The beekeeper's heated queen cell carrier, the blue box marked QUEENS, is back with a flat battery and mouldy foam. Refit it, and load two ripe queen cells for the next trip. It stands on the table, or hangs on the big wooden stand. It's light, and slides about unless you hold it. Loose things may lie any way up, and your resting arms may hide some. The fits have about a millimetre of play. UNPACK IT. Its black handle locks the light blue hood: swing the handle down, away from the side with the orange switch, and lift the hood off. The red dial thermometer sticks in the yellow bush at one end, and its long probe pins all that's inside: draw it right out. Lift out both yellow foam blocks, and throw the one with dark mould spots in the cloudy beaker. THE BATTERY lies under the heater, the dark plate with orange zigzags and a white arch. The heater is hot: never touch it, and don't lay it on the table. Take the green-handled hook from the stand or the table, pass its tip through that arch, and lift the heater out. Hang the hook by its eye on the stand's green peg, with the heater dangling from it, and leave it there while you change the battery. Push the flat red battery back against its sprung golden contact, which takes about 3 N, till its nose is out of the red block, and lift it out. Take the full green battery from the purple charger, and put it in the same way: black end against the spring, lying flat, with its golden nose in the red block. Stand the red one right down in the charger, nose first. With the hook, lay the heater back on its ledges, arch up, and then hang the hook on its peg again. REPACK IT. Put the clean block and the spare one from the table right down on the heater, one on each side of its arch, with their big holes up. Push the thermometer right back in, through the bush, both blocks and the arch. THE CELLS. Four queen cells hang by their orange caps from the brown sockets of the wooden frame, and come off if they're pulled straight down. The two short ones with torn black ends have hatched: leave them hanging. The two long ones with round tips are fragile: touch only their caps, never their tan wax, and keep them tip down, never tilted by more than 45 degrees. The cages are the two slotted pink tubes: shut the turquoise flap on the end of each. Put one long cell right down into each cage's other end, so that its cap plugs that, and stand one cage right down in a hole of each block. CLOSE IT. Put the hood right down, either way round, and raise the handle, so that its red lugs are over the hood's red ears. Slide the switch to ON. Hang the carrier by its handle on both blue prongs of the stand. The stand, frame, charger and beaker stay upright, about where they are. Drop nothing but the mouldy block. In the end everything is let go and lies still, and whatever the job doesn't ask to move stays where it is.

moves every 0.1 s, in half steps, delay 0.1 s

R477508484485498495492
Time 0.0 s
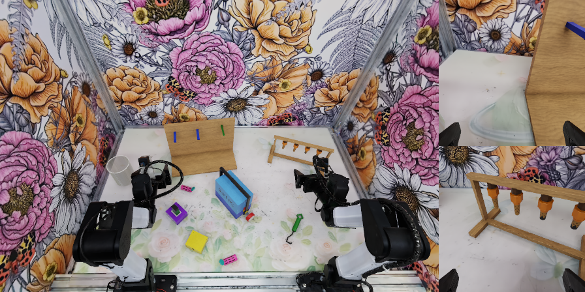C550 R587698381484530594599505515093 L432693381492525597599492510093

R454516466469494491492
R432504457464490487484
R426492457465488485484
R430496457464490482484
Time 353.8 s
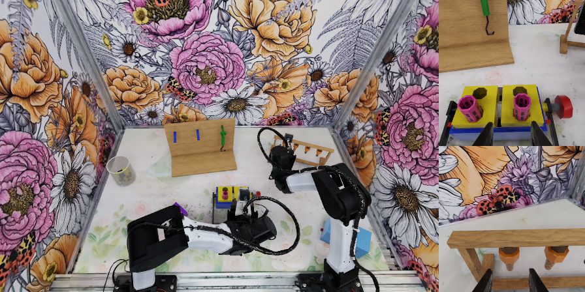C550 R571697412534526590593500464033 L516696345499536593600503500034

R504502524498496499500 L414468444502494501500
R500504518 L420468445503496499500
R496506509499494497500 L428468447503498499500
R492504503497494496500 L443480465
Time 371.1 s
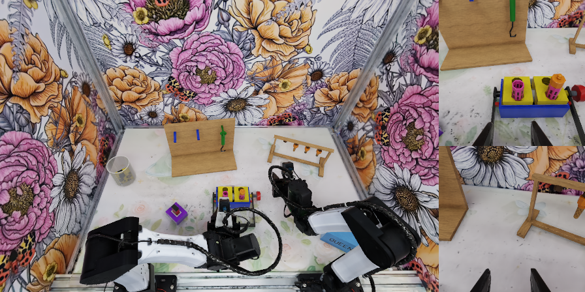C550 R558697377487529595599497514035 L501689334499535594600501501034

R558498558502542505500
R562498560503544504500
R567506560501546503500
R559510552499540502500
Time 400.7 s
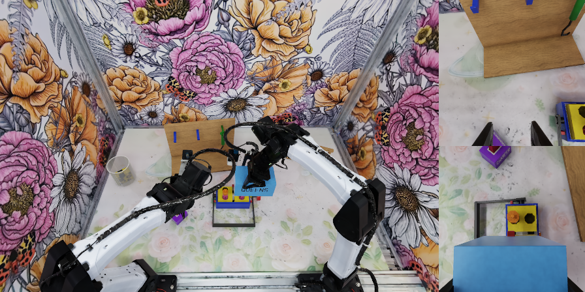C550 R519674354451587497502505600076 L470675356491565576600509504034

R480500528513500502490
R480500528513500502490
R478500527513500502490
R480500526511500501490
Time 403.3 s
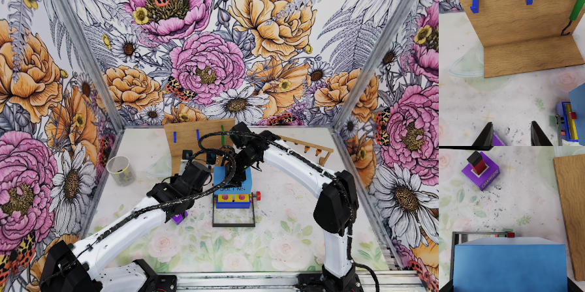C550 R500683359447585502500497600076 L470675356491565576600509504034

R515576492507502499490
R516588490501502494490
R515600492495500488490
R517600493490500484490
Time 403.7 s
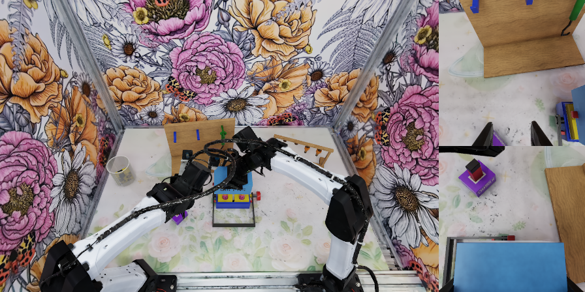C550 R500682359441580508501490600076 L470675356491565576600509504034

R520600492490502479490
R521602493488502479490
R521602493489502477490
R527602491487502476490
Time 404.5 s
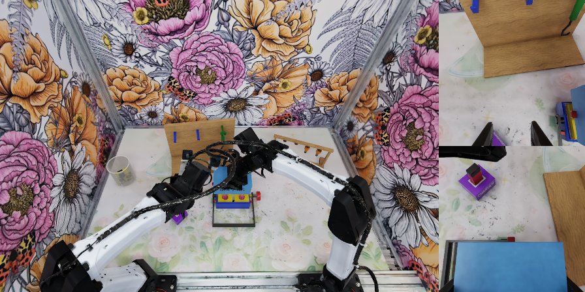C550 R500682359438578509501489599076 L470675356491565576600509504034

R531602491486502475490
R530610493486502475490
R529618490486502475490
R529618490486502475490
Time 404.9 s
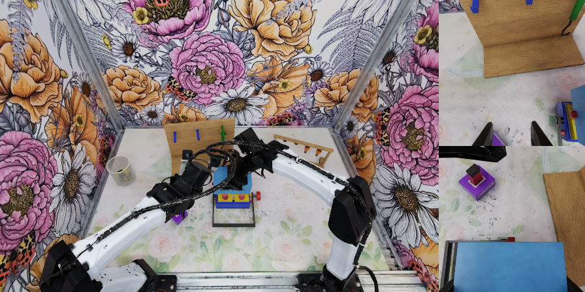C550 R500682359438578509501489599076 L470675356491565576600509504034

R531618491486502473490
R526618493486502471490
R521618493486502471490
R519616498486502471490
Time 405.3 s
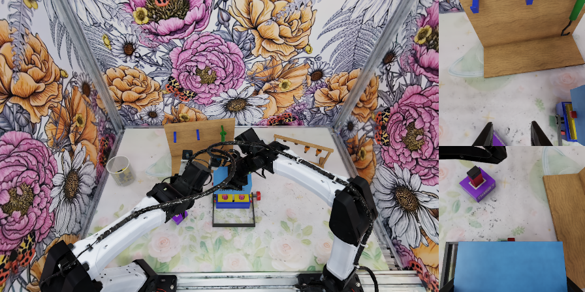C550 R500682359437577509501489599076 L470675356491565576600509504034

R515616501486502471490
R518616500488502470490
R523618498488502470490
R528620498487504467490
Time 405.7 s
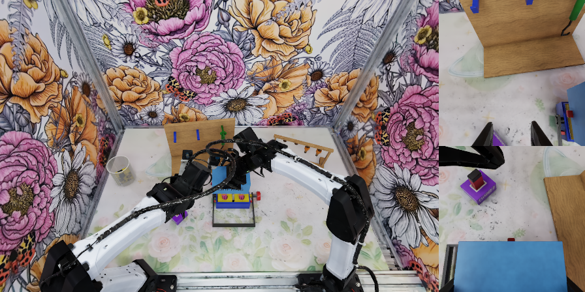C550 R499682359436577508501491600076 L470675356491565576600509504034

R531622500485504466490
R533624501484504465490
R533626501483504463490
R537628502483504463490
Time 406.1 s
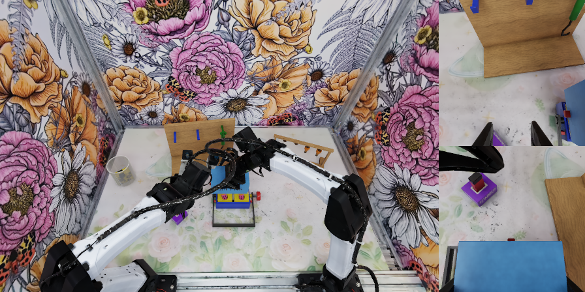C550 R498682359436576506500492600076 L470675356491565576600509504034

R537630502485504463490
R539632502485504463490
R541634502487506463490
R540624500489506463490
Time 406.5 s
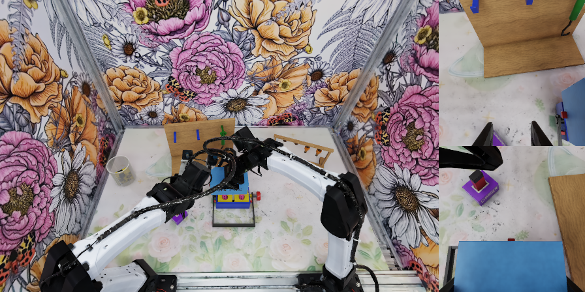C550 R498688360440580503500496600076 L470675356491565576600509504034

R528558494495502479490
R529540494498502481490
R529540494498502481490
R529540494498502481490
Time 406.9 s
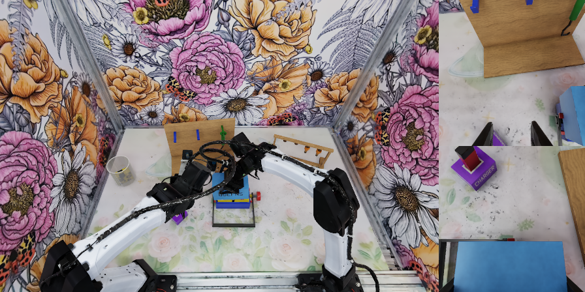C550 R499695360443582501501500600076 L470675356491565576600509504034

R529538494498502481490
R527538495500502482490
R526536497499502484490
R526536497499502484490
R526536497499502484490
R526536497499502484490
R526536497499502484490
R526536497499502484490
R526536497499502484490
R526536497499502484490
R526536497497502483490
R500500500500500500490
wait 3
R505494489496500496490
R509484482492498494490
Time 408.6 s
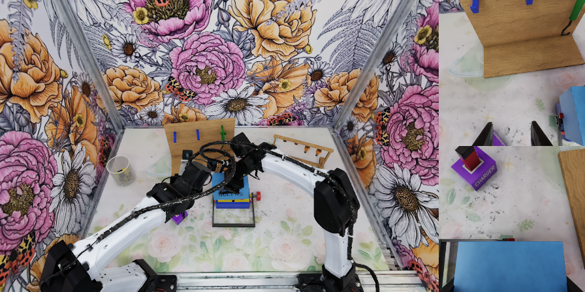C550 R499695360443582501500499600076 L470675356491565576600509504034

R509464482492498494490
R508446479492498494490
R498420486495498502490
R487394491497496510490
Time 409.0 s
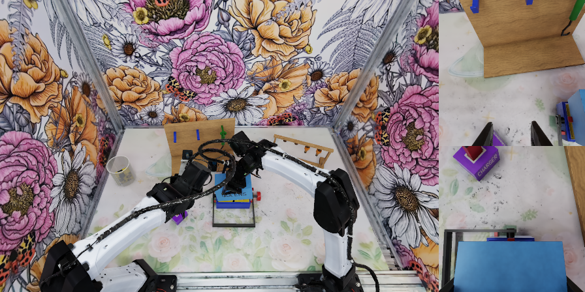C550 R502693358450586499501501600076 L470675356491565576600509504034

R488384501503496517490
R490380511507494526490
R514416503504494524490
R531442495500496522490
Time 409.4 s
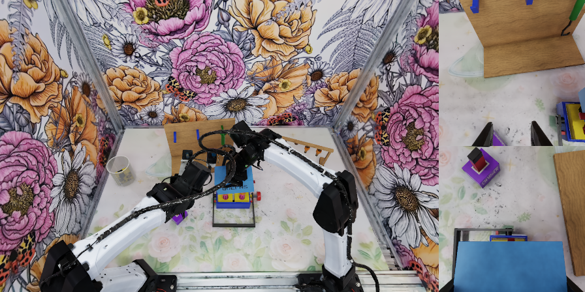C550 R502682360450586501500499600076 L470675356491565576600509504034

R537450487499496524490
R520442483501494525490
R511444487504494524490
R506448492504496524490
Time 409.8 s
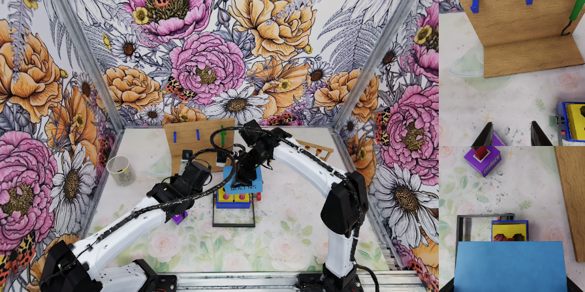C550 R510682359449586499500501600076 L470675356491565576600509504034

R512452490503498521490
R515450492504500520490
R516452495503502517490
R516454495503502517490
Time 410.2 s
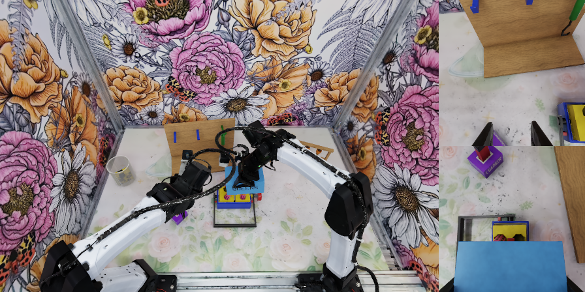C550 R511682359446584499500501600076 L470675356491565576600509504034

R516456495503502517490
R516456495504502515490
R511456496505502513490
R505456498505500513490
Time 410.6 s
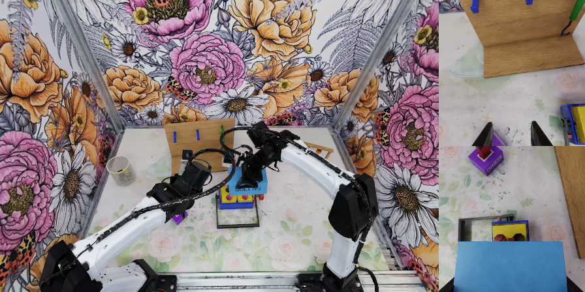C550 R514682358445583499501502600076 L470675356491565576600509504034

R503456499505500513490
R503456499505500513490
R503456499503500513490
R503456499503502513490
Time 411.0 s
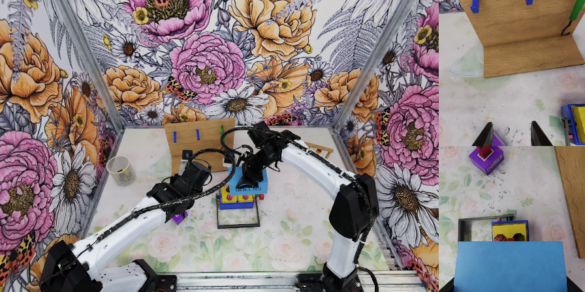C550 R514682358445583499500502600076 L470675356491565576600509504034

R502458496503500513490
R497462496504500511490
R491474496502498510490
R483484498502496510490
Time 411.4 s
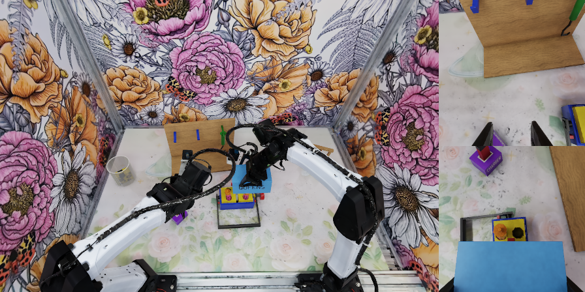C550 R517678358443582500502501600076 L470675356491565576600509504034

R483492498501496507490
R486492502502498505490
R488494505
R491496505
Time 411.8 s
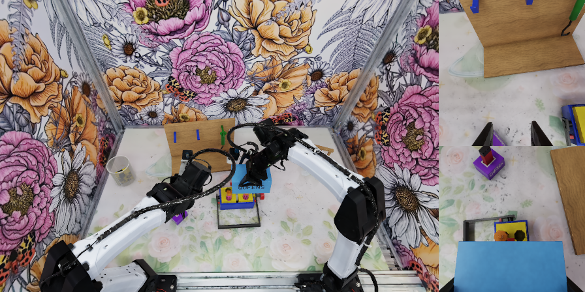C550 R516677358441581500502502600076 L470675356491565576600509504034

R494498504
R495502502
hold
hold
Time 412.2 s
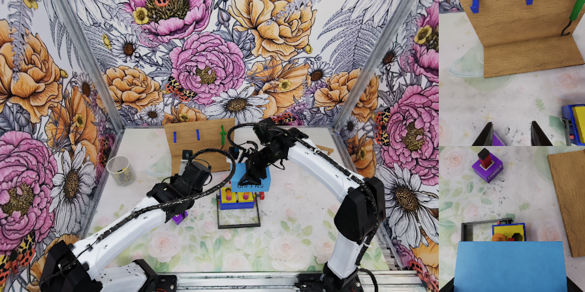C550 R515676358440580501501500600076 L470675356491565576600509504034

hold
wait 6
R473502500502496501490
R444502501503490504490
R432518502504488504490
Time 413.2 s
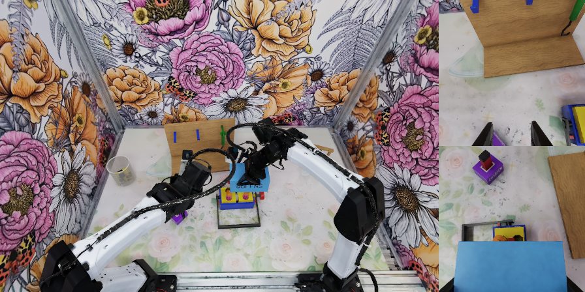C550 R513676358440580500500500600076 L470675356491565576600509504034

R439538506503488504490
R468560506
R485570508
R496576504501500503490
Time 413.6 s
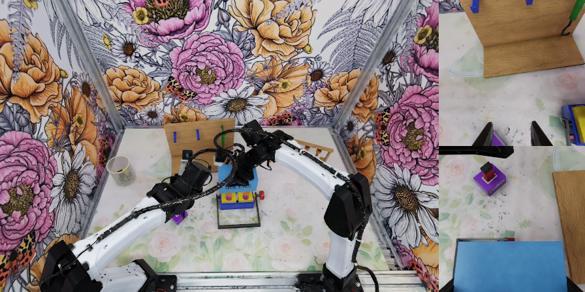C550 R504680358438579499494497600076 L470675356491565576600509504034

R499576502503500504490
R505564498504500504490
R512546495508502506490
R512530495506502505490
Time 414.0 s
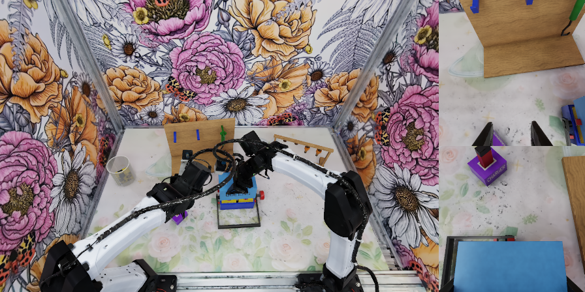C550 R505692357439579498494498600076 L470675356491565576600509504034

R509518495506502505490
R504498502506500505490
R504490502506500505490
R507488499
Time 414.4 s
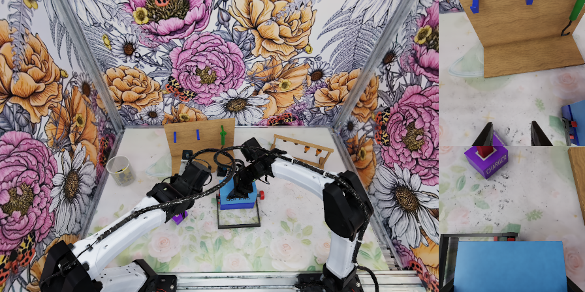C550 R506697357438579499495497600076 L470675356491565576600509504034

R508490497
R512490493
R516492490
R513492491
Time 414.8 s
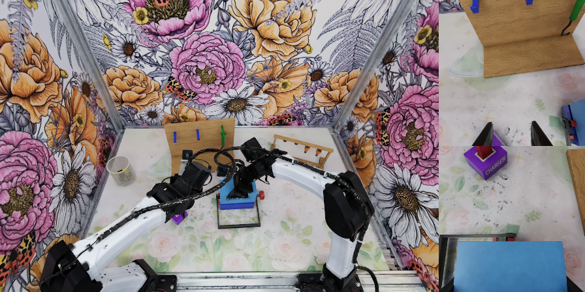C550 R506697356438578499495497600076 L470675356491565576600509504034

R507494495
R506496496
R506496496
R506504496
R506512496
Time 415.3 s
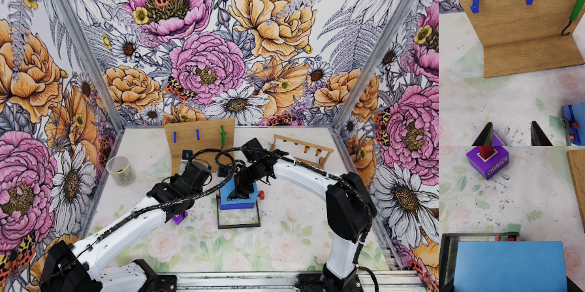C550 R506697356438578500495496600076 L470675356491565576600509504034

R505510498
R504504500
R500504500
R495504502
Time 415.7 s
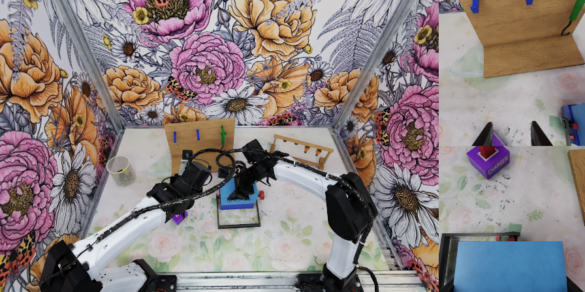C550 R506697355437578500494496600076 L470675356491565576600509504034

R491504505
R491504509
R491504509
R491504509
R495510506497500496490
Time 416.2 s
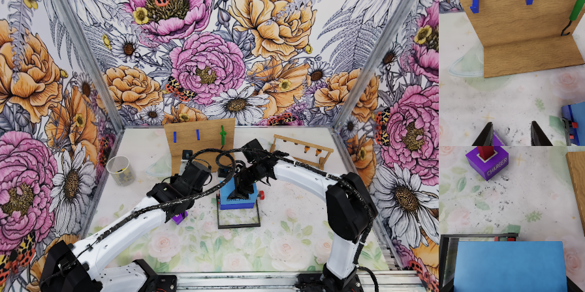C550 R506697356437577500494495600076 L470675356491565576600509504034

R496514504494500495490
R496516507492500494490
R501522507488502492490
R502526505488502492490
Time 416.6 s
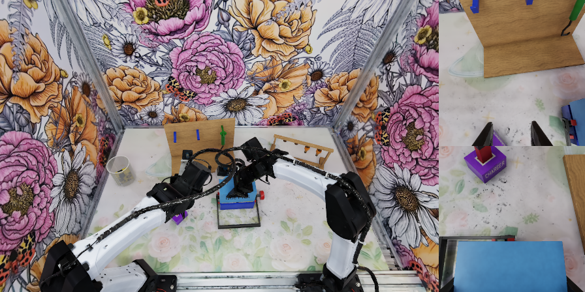C550 R505696357437577500494495600076 L470675356491565576600509504034

R503526504490500493490
R504526502490500493490
R504526502492500494490
R502522501494500495490
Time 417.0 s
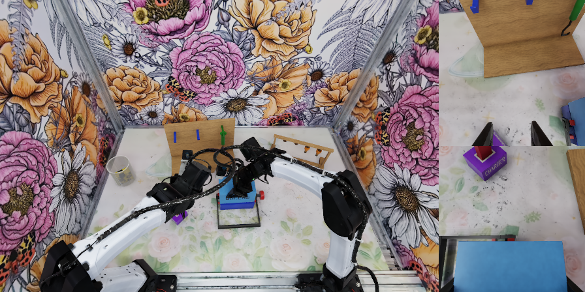C550 R505697357438578498494498600076 L470675356491565576600509504034

R504520502494500495490
R504520502494500495490
R502520501494500495490
R502520501494500495490
R504520500496500496490
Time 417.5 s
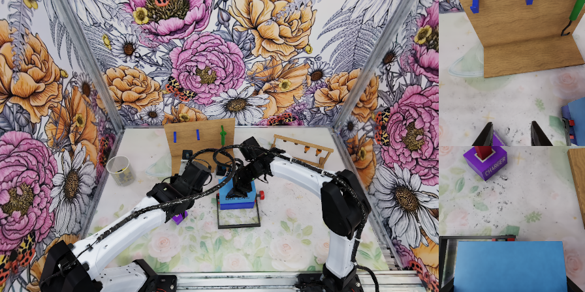C550 R505697357438579497494499600076 L470675356491565576600509504034

R505520498496500496490
R507518499
R505518498
R505518498
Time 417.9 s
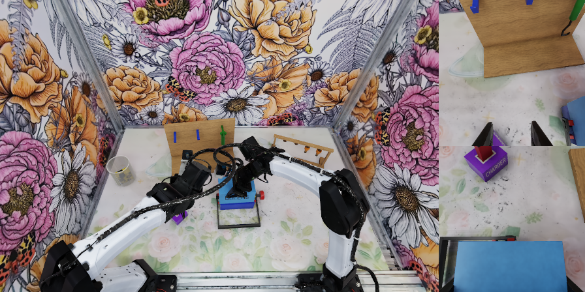C550 R505698357438578496494500600076 L470675356491565576600509504034

R505516498501502494490
R507516499501502494490
R507514499
R507514499
R507514499
R507514499
R507514499
R505514498
R507514499
R507514499
R505514498
R504510497
R501508494498500495490
R500504496
R497498496
R498498495
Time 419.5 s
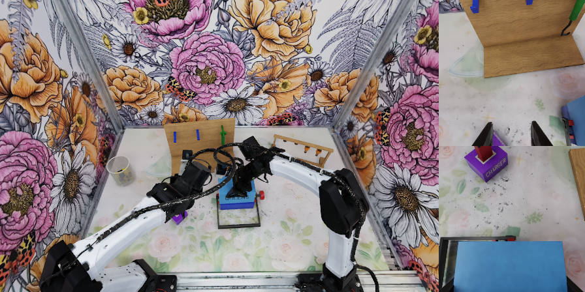C550 R505698358437578496494501600076 L470675356491565576600509504034

R498498495
R504500496
R509500495502502496490
R511500492
R514502489
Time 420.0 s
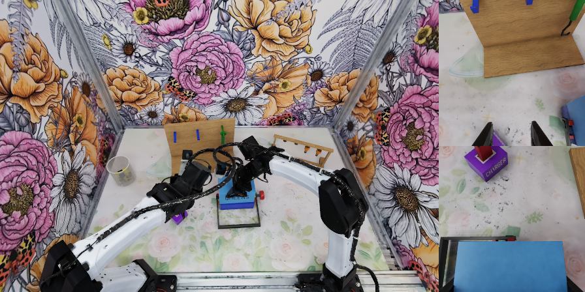C550 R505698358438578495494501600076 L470675356491565576600509504034

R514502489
R512502490
R511500492
R511500492
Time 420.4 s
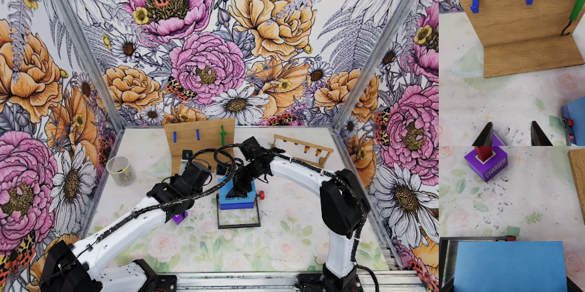C550 R505698357437578496494500600076 L470675356491565576600509504034

R511504492
R510506494
R510510494
R511514492
R511516492498502495490
R511520492498502495490
R511520492496502494490
R511520492496502494490
R511520492497500492490
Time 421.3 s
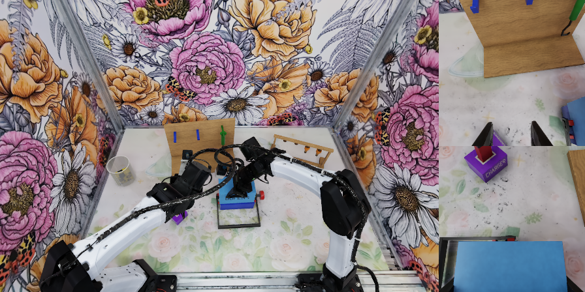C550 R505698357437577497494500600076 L470675356491565576600509504034

R511520492497500492490
R511520492497500492490
R511520492497500492490
R511520492497500492490
R511520492497500492490
R511520492497500492490
R511520492497500492490
R511520492497500492490
R511520492497500492490
R511520492497500492490
R511520492497500492490
R511520492497500492490
R508512488495500491490
R507506486494500490490
R502494492497500492490
R496484498500500496490
R496478500503500499490
R495472502507500504490
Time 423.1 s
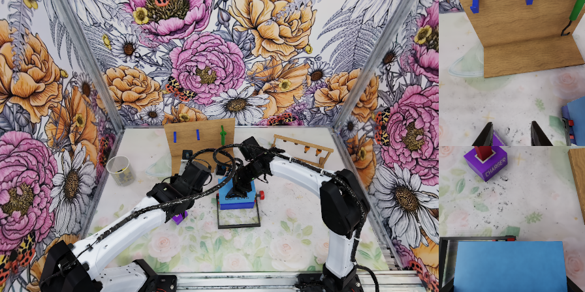C550 R505698357438578497494500600076 L470675356491565576600509504034

R503474499506500505490
R507476495508502506490
R510476494509502509490
R513480491508502506490
